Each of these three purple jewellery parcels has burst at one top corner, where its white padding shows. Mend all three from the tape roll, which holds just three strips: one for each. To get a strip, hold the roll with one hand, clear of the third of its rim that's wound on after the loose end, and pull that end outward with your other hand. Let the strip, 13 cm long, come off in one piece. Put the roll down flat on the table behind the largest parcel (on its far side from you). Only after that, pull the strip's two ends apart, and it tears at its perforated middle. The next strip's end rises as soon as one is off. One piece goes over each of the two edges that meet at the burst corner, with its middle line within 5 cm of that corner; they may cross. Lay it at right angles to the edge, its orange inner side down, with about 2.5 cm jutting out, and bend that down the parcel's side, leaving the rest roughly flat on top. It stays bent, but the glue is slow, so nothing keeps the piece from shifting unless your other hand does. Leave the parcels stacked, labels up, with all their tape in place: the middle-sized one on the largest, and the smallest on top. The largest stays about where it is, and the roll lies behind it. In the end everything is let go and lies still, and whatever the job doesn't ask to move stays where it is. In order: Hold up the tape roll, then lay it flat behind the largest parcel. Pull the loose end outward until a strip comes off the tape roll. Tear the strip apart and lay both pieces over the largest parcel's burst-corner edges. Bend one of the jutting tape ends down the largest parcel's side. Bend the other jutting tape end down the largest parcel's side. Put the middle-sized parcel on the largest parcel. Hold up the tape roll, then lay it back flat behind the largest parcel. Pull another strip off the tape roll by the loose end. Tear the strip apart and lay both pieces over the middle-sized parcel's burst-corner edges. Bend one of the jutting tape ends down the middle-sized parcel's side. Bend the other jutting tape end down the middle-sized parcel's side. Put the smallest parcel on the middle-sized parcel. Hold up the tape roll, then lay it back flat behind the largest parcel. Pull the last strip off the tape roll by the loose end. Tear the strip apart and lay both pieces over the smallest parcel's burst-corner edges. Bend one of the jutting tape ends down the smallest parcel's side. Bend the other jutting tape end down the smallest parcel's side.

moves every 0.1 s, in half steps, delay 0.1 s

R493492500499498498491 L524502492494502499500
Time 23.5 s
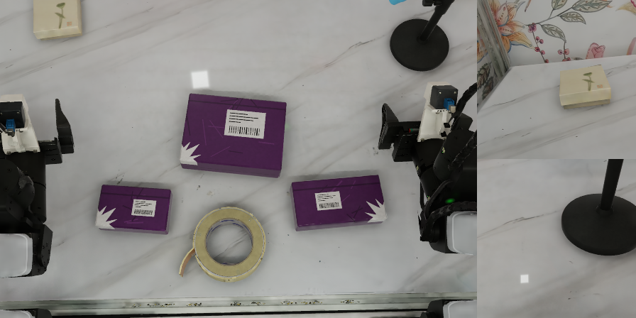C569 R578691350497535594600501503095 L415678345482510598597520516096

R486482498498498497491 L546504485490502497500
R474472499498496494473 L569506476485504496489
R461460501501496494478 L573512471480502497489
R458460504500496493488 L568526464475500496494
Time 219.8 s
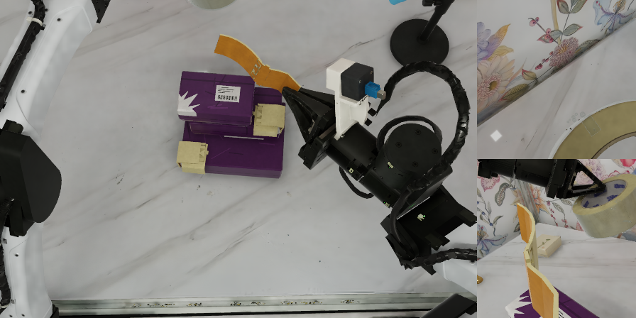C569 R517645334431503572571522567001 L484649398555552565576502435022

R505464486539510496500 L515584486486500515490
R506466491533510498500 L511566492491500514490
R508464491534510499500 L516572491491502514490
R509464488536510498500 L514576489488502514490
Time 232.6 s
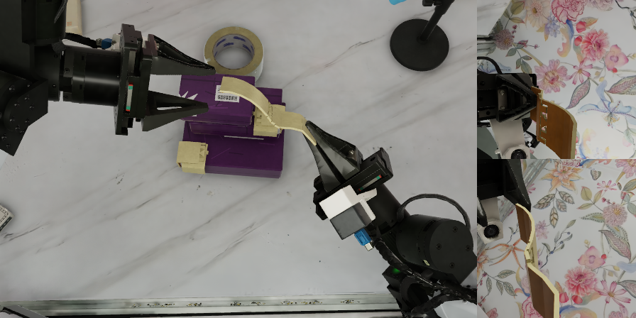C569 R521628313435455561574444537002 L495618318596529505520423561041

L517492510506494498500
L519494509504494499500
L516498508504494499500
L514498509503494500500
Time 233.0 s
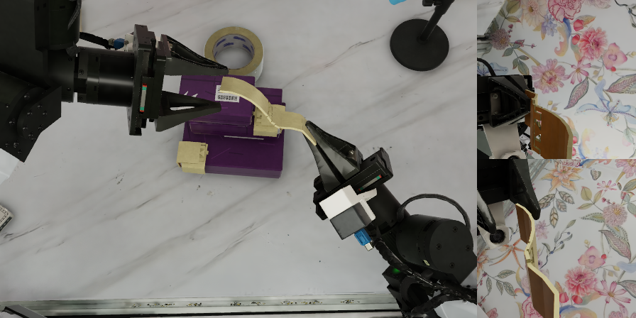C569 R521628313435455561574444537002 L498618318596528505519422560041

L514500509503494500500
L514500509503494500500
L513502510
L508502511
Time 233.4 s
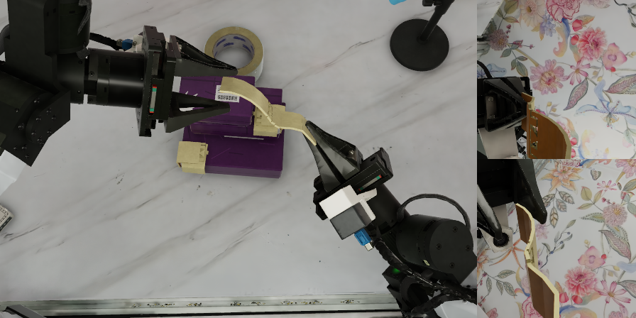C569 R521628313435455561574444537002 L500618318596528506519422559041

L504500512
L503502510
L502502509
L502502509
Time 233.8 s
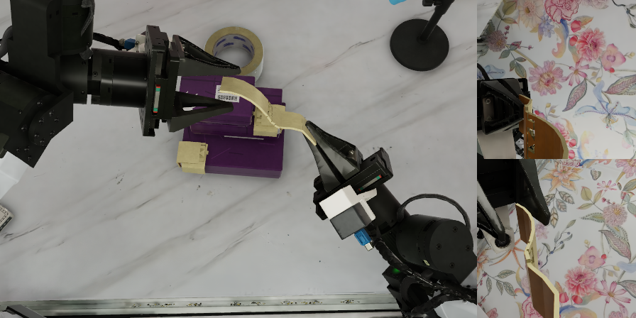C569 R521628313435455561574444537002 L501618318596528506519422559041

L502502509
L500502507
L502502506
L501502504
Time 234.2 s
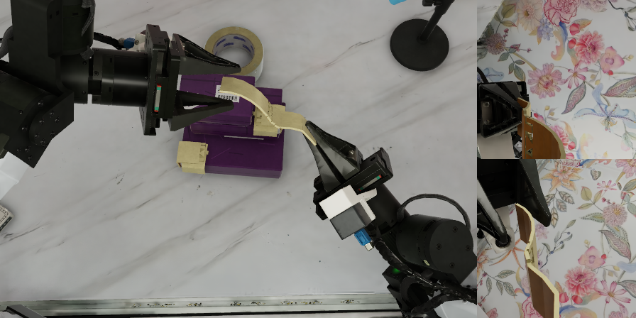C569 R521628313435455561574444537002 L501618319596528508518421559041

hold
hold
hold
L500502500500500500460
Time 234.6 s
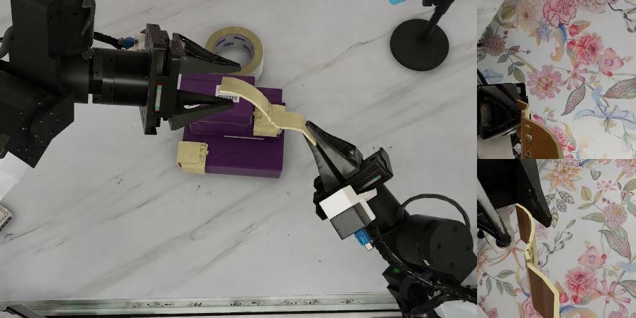C569 R521628313435455561574444537002 L501618319596528508518421559041

L500500500500500500460
R500506497504500492500 L496506498506504501483
R500512497506498485500 L492512496510508503500
R497522490514498472500 L487526490518516504500
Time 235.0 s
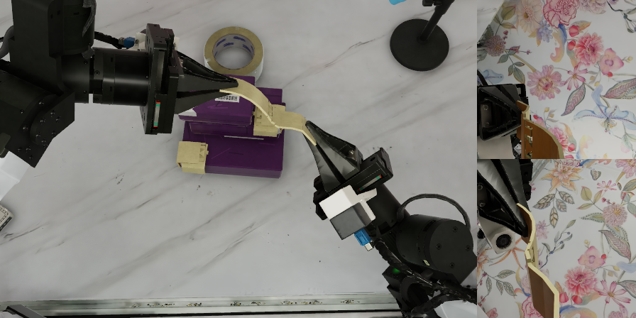C569 R521629313434455561573443537002 L501618319596528508518421558002

R497530482520494460500 L486538481525524507500
R492540476522494452500 L484548475529530509499
R490548473522492446500 L481550474531530512500
R483556470520492443500 L478552474534530512500
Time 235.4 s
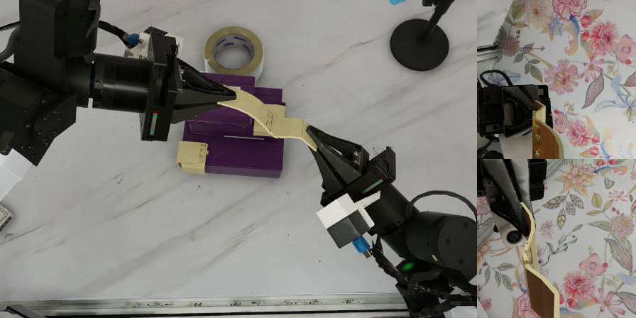C569 R521630311428460557563429532001 L500622317595530502526415546002

R481560471520492440500 L477554475534528512500
R480562470519492439500 L475552476537526513500
R480558470519494439500 L473552477538524511500
R483552473518496440500 L475552476538522511500
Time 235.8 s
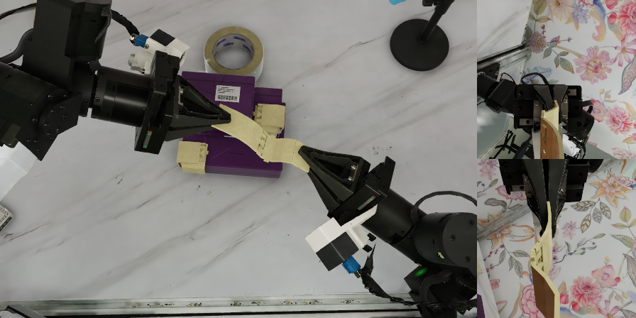C569 R520636307418475551542413525001 L499629313593535494536411527002

R484554475518498440500 L477550475540522513500
R483556473516500438500 L477548475542520513500
R483558470516500438500 L475544473544518512500
R490552473514502445500 L475538476542514513500
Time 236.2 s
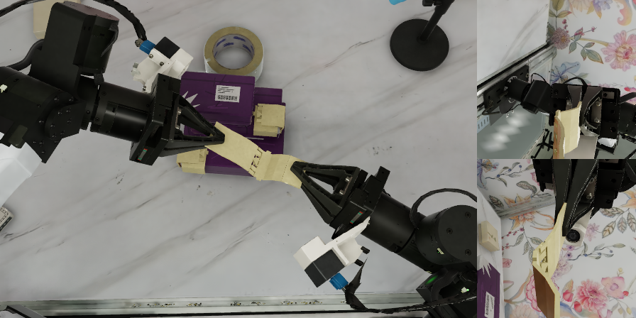C569 R518641303414494550517403517001 L496637310591541490542409508002

R495548476513502450500 L474530485541510512500
R508540484510504463500 L472516496532506509500
R518534491507504475500 L468508504522502506500
R518524497504504485500 L473502507514500505500
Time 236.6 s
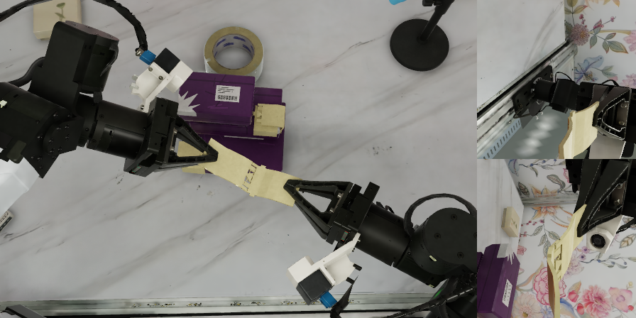C569 R517645299414508550498401511001 L494641307588546490545411491002

R518522497502502489500 L468498511509496506500
R519524496497502490500 L464498515506494505500
R520524497497504492500 L461496519506492505500
R524524499497504492500 L461494521506492505500
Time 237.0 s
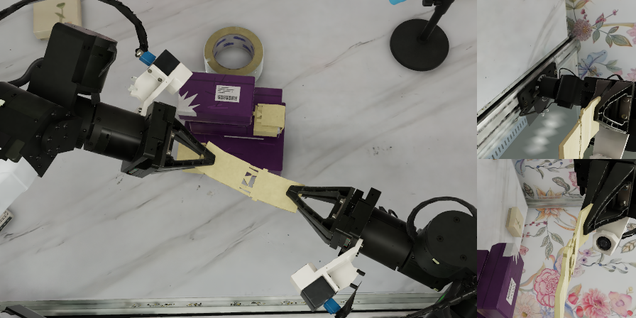C569 R518646298414510550494401509002 L492642307588546491545412488002

R520520497498502494500 L473488507
R516526501497502492500 L483488500
R510524497498500494500 L484490499
R508520497 L488492497
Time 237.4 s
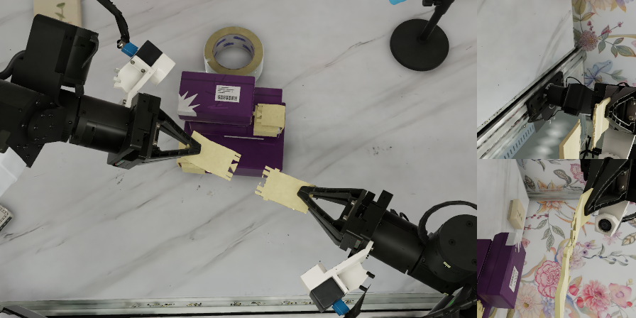C569 R521646298415510552493401509002 L489642309587548494547413487002

R506520498 L490490497
R504520499 L493490498
R503520500 L493488498
R503518500 L493490498
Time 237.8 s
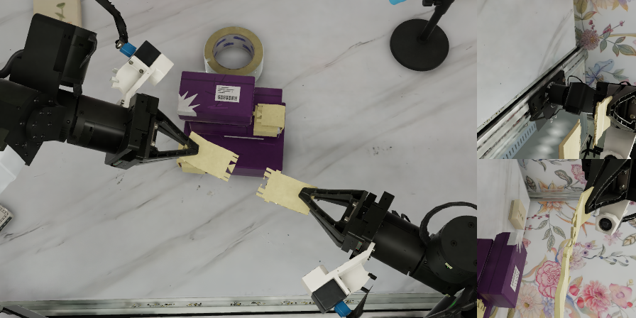C569 R521646297415511551493401509002 L488642309587549494548413487002

R503518500 L496494498
R503512500 L499496496
R502506499 L500498497
L502496499
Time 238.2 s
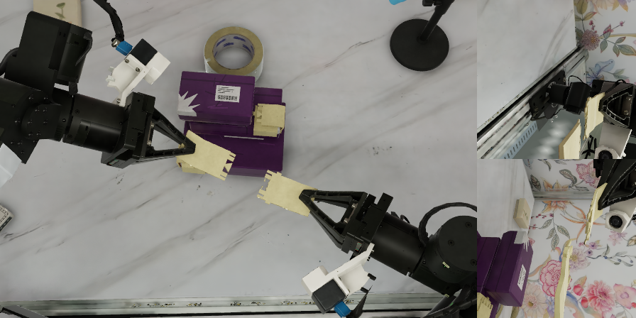C569 R522648297415512551492401510002 L487641309587549494548413487002

L502496499
L502496499
hold
hold
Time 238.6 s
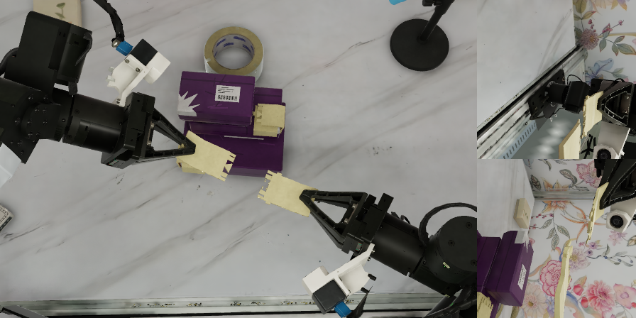C569 R522648297415512551491401509002 L488641309587549494548413487002

hold
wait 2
R496498508496506498500 L487508520502492499500
R492496516492512496500 L473516537503486498500
R490492527489522496500 L457528557505480496500
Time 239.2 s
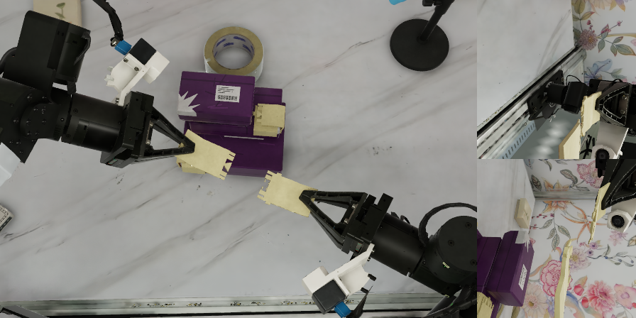C569 R522649297415513552491401510002 L487640310588548496547413487002

R490482537489530496500 L452536563505478496500
R493470545490536497500 L450540567506478495500
R501470539493532500500 L468530551506484495500
R503472540492534499500 L468530551506486495500
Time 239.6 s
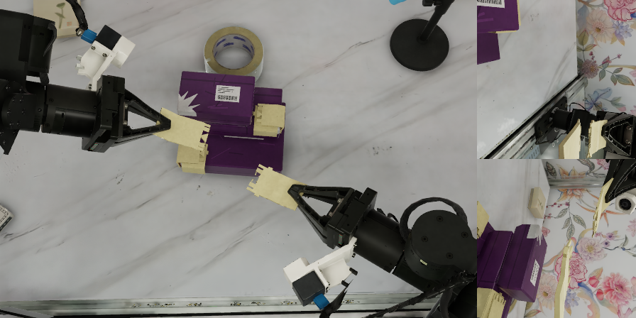C569 R519650300421521557486402517002 L478645320588546508547412492002

R501474539492536499500 L464530556506484495500
R494472542490538497500 L453534567505480494500
R499476536493532498500 L464532552504484495500
R500476537493534498500 L465530551504484495500
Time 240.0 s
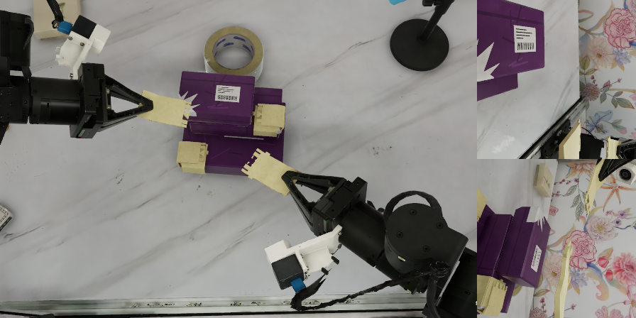C569 R517649305430528566485404524002 L471649329588544518546411494002

R498476534495536496500 L463528555505484494500
R491470534495538496500 L454534566505480494500
R496472528497532500500 L465530551502484496500
R492478536498540497500 L472528543502486496500
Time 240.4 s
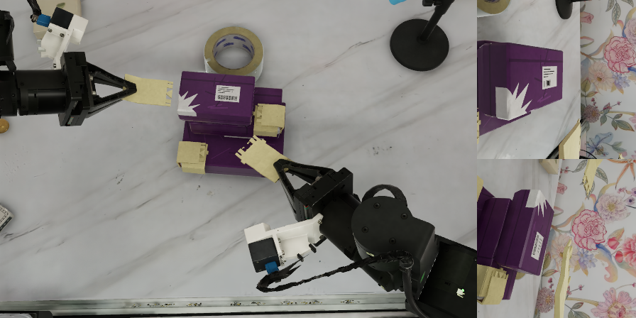C569 R514648309441534573483406530002 L465653338587541527544410496002

R487476540495548494500 L473520540504486495500
R467468547495556494500 L478518531502490496500
R462474550497560492500 L487518520500492497500
R464492552497564490500 L499512508
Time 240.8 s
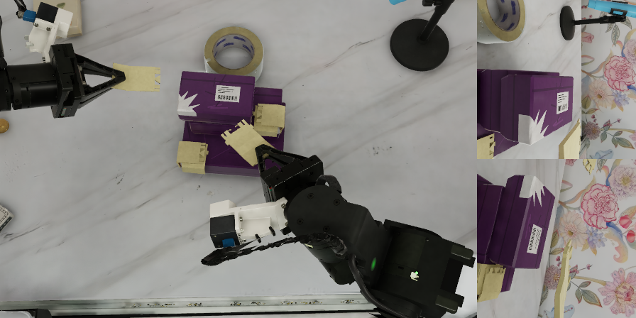C569 R508648314457541581482409537002 L460655343586539534543410497002

R462494553498566491500 L501510502
R459504555501564494500 L503508500
R462514553501562494500 L502510499
R483512537504548495500 L502508499
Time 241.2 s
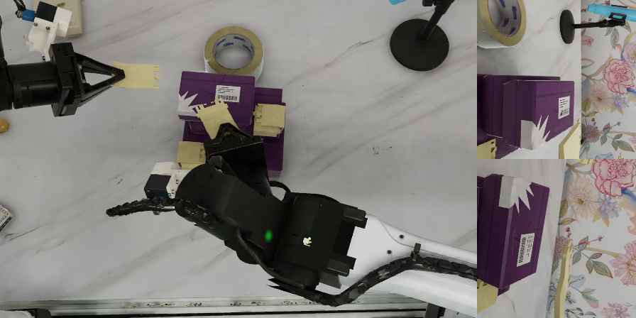C569 R497649322483546587487411544002 L460655344585539535542409497002

R485516536505548496500 L502504499
R486520535508546497500
R480518537509544498500
R487530530511538494500
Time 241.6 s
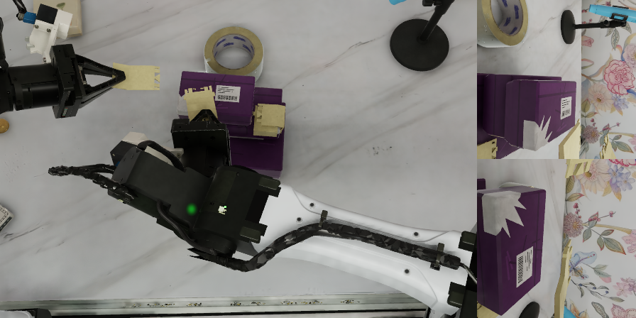C569 R490653329503547588496412547002 L460656344585539535542409498002

R498526521512534493500
R500516517514528495500
R501510514514524495500
R501506512514520495500
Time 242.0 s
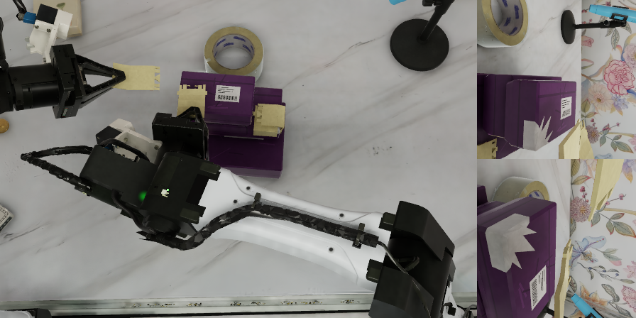C569 R487659332516546588502411546002 L460656344585539535542409498002

R503500508512516493500
R505502506511512494500
R506504505511510494500
R504508505511508494500
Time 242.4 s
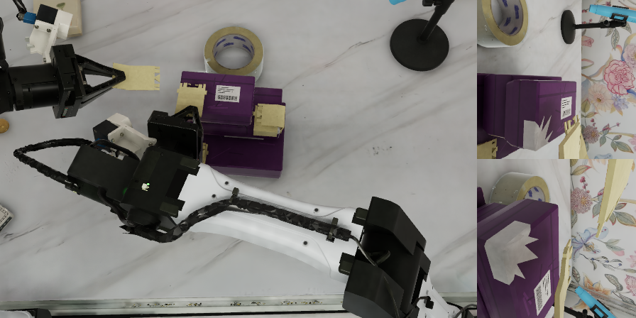C569 R486661333521544587506410544002 L460656344585539535542409498002

R499512506510508493500
R498510507510506493500
R499504506510504493500
R502496503510504493500
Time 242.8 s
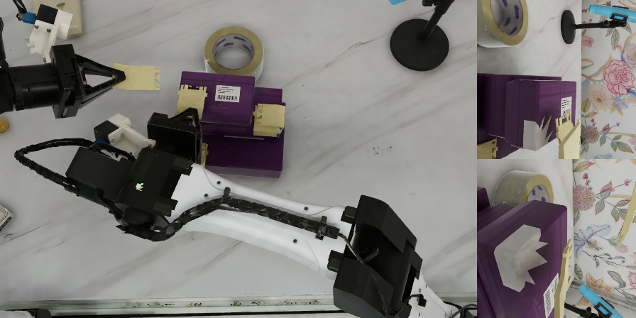C569 R486663334523544587506410544002 L460656344585539535542409498002

R502494503510504493500
R502494503510504493500
R502494503510502493500
R501498502508502494500
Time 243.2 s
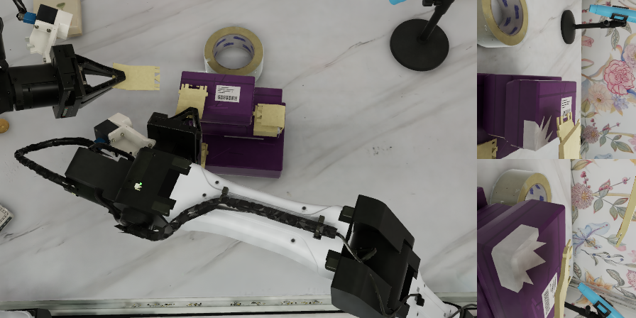C569 R486663334524542587506410542002 L460656344585539535542409498002

R501498502505502496500
hold
hold
hold
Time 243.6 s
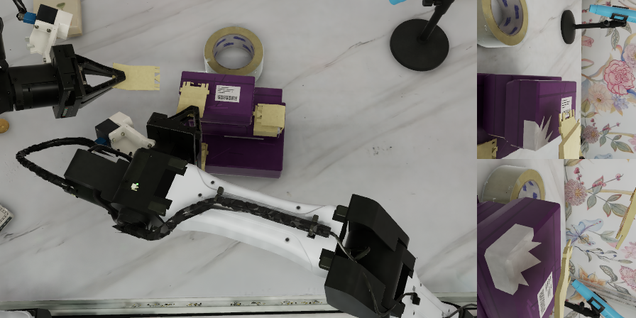C569 R487663335526539588504408540002 L460656344585539535542409498002

R499496498
R499496498
hold
hold
hold
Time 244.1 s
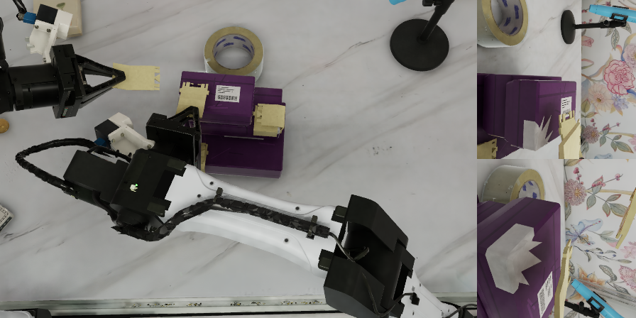C569 R486663334526539588505408539002 L460656344585539535542409498002

hold
R498510501500498500500
R496518505
R496526505
R496526505500496500500
R499520506
R498518504
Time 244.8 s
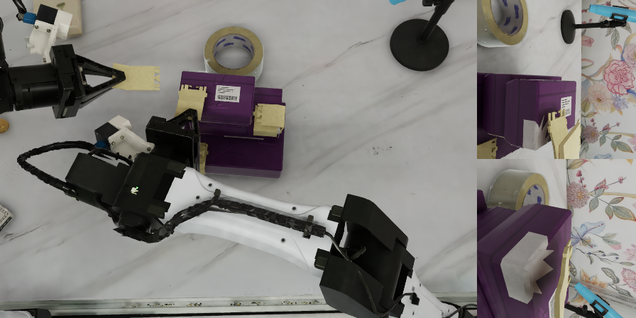C569 R486666335525539589504408539001 L460656344585539535542409498002

R500510503
R501512502
R503512500
R503508500
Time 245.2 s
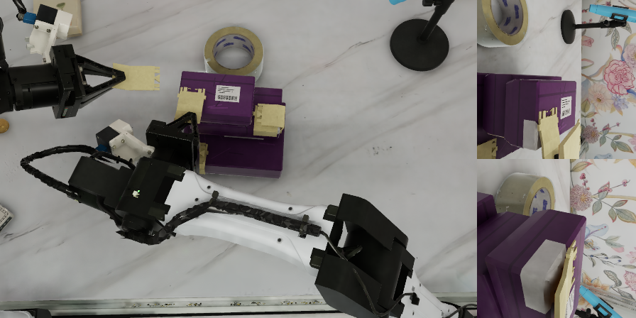C569 R485669335525539589504408539001 L460656344585539535542409498002

R503504500
R503504500
R503504500
R503502500
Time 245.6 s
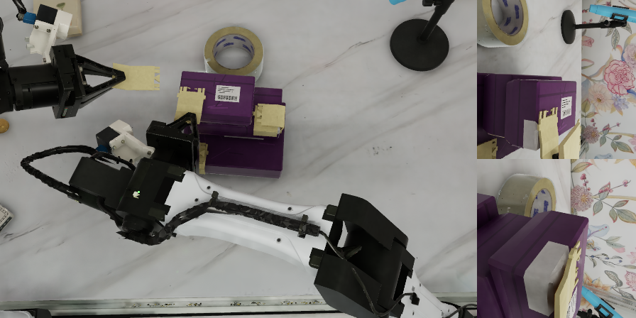C569 R485669335524539589505408539001 L460656344585539535542409498002

hold
hold
R503496500
R503494500
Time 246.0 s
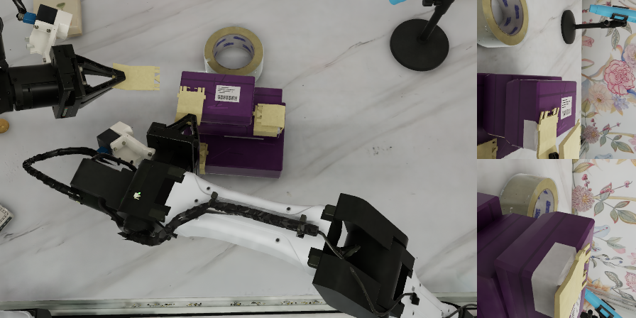C569 R485670335524539589504408539002 L460656344585539535542409498002

R503494500
R503494500500500500529
R502496499501500502529
R498494491500500500519
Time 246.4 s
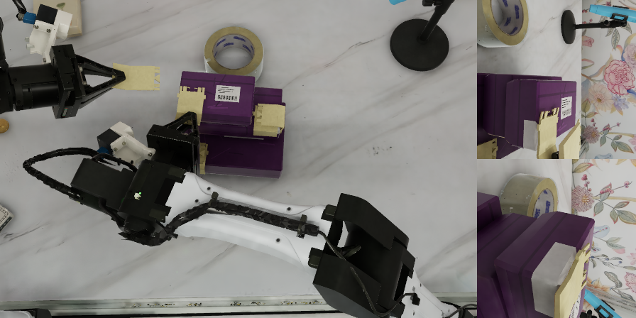C569 R485670335524539589503408539020 L460656344585539535542409498002

R496494485
R495490479
R492488476
R492486476
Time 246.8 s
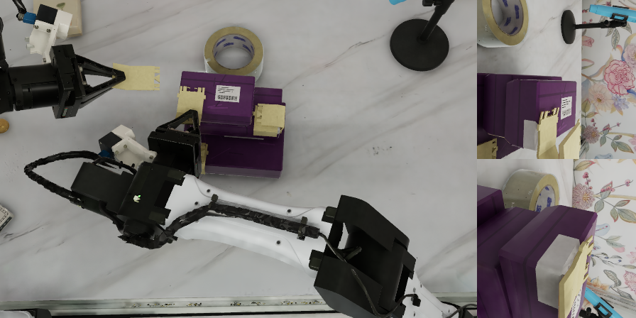C569 R486670333524539589502408540029 L460656344585539535542409498002

R495490479
R497492482
R497492482
R495494484
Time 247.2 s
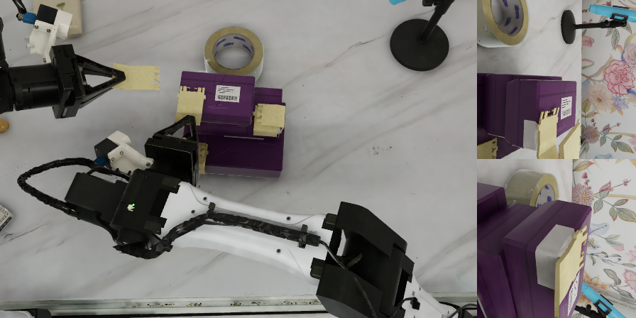C569 R485668330524539589503408540029 L460656344585539535542409498002

R496496488
R495498494
R496502498
R494502499
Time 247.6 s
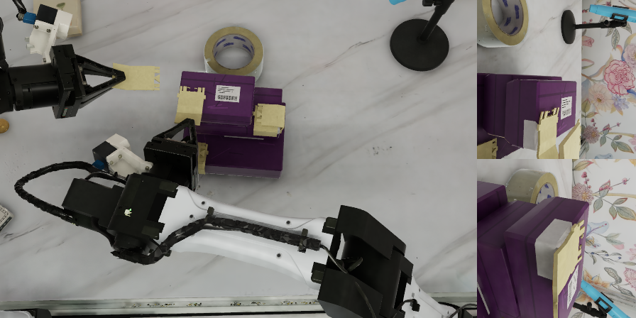C569 R485667329524540589504408540029 L460656344585539535542409498002

R494502499
R494502499
R494504499
R496508498
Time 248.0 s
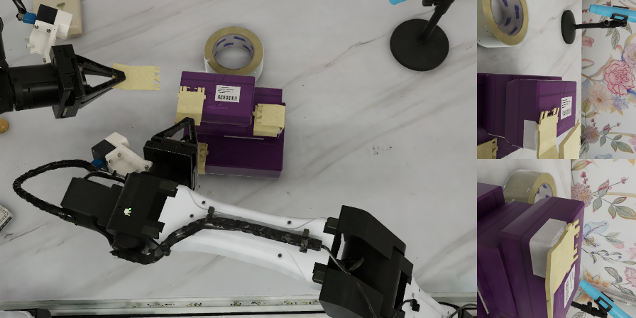C569 R485666329524540589506408539029 L460656344585539535542409498002

R497512500
R498512501
R498510501
R500504500
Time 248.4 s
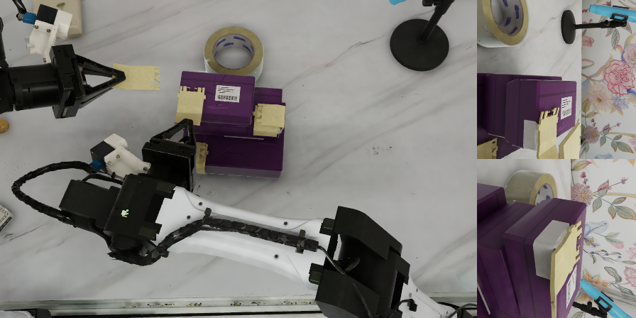C569 R484667328524539589505408539029 L460656344585539535542409498002

hold
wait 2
R500488497 L499500508503502500499
R501478494 L499500518504502502499
R500464490 L500500540509502506500
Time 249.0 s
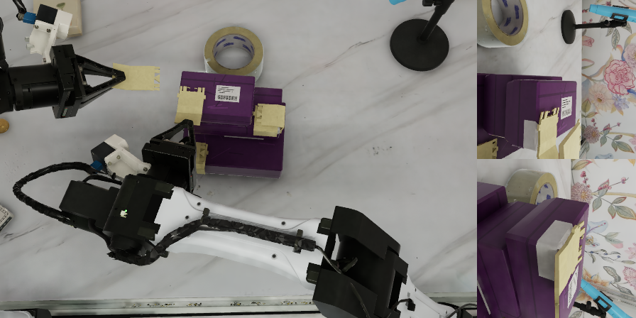C569 R484667328524539589504408539029 L460656344585539535542409497002

R501456484 L501500562513502508500
R503466488 L494504576514498509500
R506484491 L491506582514496512500
R509498496498500497500 L488506591514490515499
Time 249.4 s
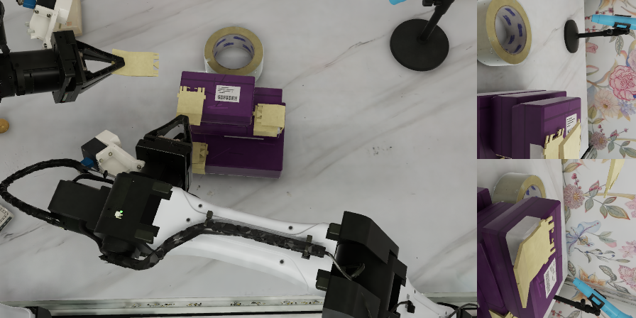C569 R483660327523539589507408538029 L459657351584540537545411494002

R506500498497500500500 L485506601513486518500
R504500499 L489506583510488513500
R510488500494500515496 L500510574501482512500
R516478501487500527500 L511514572496478511500
